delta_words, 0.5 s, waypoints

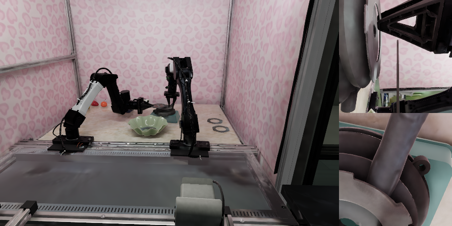R 11 439 1410, -6 100 1, 100 6 -1, 19. L -116 430 1373, 98 -3 -18, -3 -100 0, 2. Camera 536, 0 33 94, 100 0 0

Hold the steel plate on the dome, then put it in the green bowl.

R right 2 down 6 near 6 tipnear 2 close 11 L left 28 up 7 away 15 tipnear 1 tipleft 1 close 2
